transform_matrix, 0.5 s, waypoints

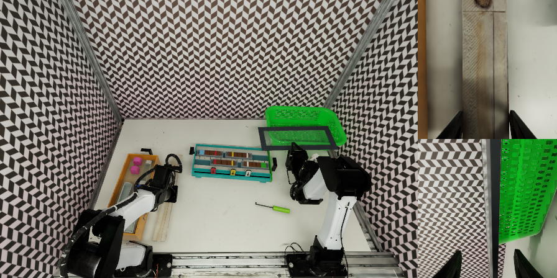R 454 -311 104, 100 0 -5, -5 0 -100, 52. L 271 245 36, 47 -4 -88, -10 -100 0, 46. Camera -129 80 883, 63 -1 -77, -1 -100 1
right matrix: 0.000 -0.049 0.999 0.454 -1.000 0.000 0.000 -0.311 0.000 -0.999 -0.049 0.104; gripper: 0.052
left matrix: 0.880 -0.098 0.465 0.271 -0.087 -0.995 -0.044 0.245 0.467 -0.002 -0.884 0.036; gripper: 0.046

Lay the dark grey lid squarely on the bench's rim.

right matrix: 0.000 -0.058 0.998 0.454 -1.000 -0.001 0.000 -0.311 0.001 -0.998 -0.058 0.104; gripper: 0.000
left matrix: 0.880 -0.098 0.465 0.271 -0.088 -0.995 -0.045 0.245 0.467 -0.001 -0.884 0.036; gripper: 0.035
